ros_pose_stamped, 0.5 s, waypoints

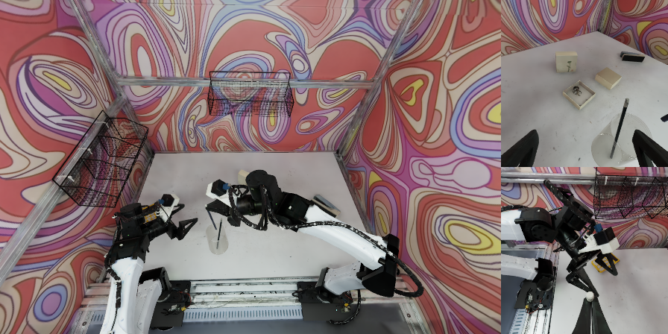R 158 102 368, 8 94 -32, 100 -7 5, 4. L 215 212 219, 63 -70 -34, -70 -70 14, 90. Camera -142 -6 911, 65 -1 -76, 0 -100 2
right_pose: {position: {x: 0.1585, y: 0.1015, z: 0.3680}, orientation: {x: -0.584, y: -0.563, z: -0.440, w: 0.384}}
right_gripper: {position: 0.0044}
left_pose: {position: {x: 0.2152, y: 0.2123, z: 0.2194}, orientation: {x: 0.769, y: -0.277, z: 0.506, w: 0.275}}
left_gripper: {position: 0.0901}

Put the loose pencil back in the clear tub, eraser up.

right_pose: {position: {x: 0.1710, y: 0.1264, z: 0.3202}, orientation: {x: -0.544, y: -0.566, z: -0.490, w: 0.379}}
right_gripper: {position: 0.0011}
left_pose: {position: {x: 0.2151, y: 0.2122, z: 0.2191}, orientation: {x: 0.769, y: -0.277, z: 0.506, w: 0.275}}
left_gripper: {position: 0.0914}
